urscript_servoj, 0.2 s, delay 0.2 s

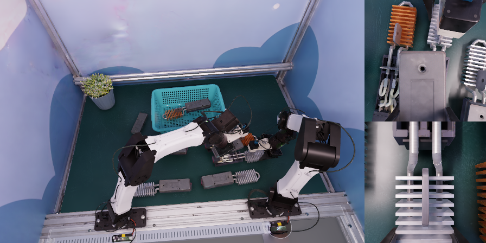R joints -18 97 51 -54 -23 -117, 233 -309 23, -4 43 -90, 99 12 1, 53. L joints -62 116 99 -44 4 10, 225 -144 131, 16 -45 -88, -95 -30 -2, 45. Camera -193 48 936, 57 -1 -82, -7 -100 -3
servoj([-0.3121, 1.6868, 0.8970, -0.9378, -0.4012, -2.0488]) # right
rq_move(107) # right
servoj([-1.0825, 2.0235, 1.7290, -0.7726, 0.0738, 0.1681]) # left
rq_move(129) # left

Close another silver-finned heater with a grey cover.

rq_move(154) # right
servoj([-1.0850, 2.0899, 1.6846, -0.6665, 0.1554, 0.2784]) # left
rq_move(170) # left
